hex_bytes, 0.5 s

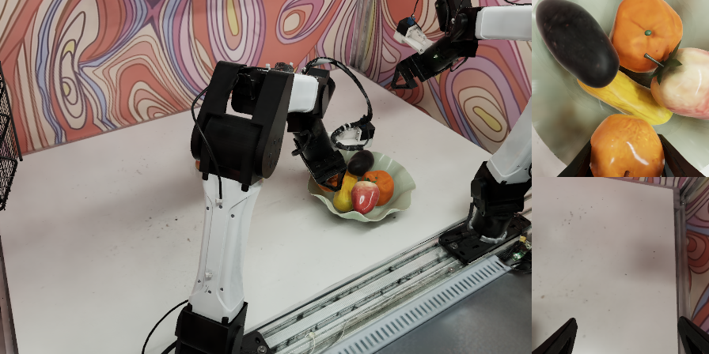R 350 492 969, -32 76 56, 79 -11 60, 94. L 137 580 690, 38 91 15, 32 3 -95, 52. Camera 659, 0 64 77, 100 -1 0

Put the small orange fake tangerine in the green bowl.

8008008008008008000107ED7FD8338087FB8032FE
